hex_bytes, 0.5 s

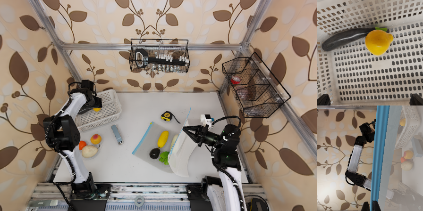R 120 568 322, -89 3 45, 3 100 -1, 3. L -448 735 592, -29 88 37, 95 20 26, 84. Camera 882, 0 78 63, 100 1 0

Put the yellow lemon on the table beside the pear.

800800800800800800FDD83985092180F857703176
